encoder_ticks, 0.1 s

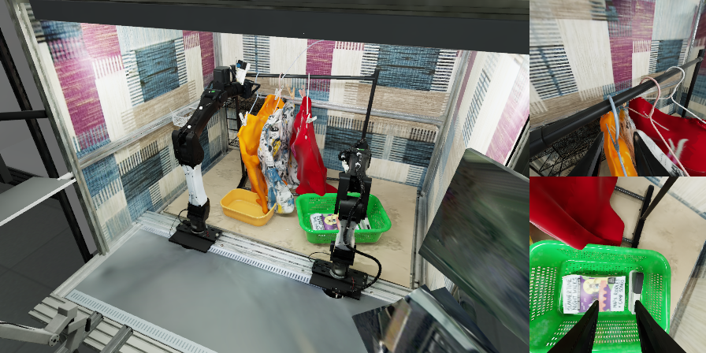R joints 5 69 66 -56 -6 -22, 297 -262 199, 48 14 -87, 45 -89 11, 44. L joints -2 86 112 -27 22 7, 428 224 539, 91 -41 -3, -41 -91 -11, 35. Camera -884 -374 969, 78 33 -53, 39 -92 0
2106,2837,2796,1413,1983,1792,44,2023,3024,3324,1737,2294,2127,35

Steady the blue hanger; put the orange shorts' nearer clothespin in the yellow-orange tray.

2190,2795,2777,1440,2053,1885,44,2014,3045,3348,1744,2277,2126,35
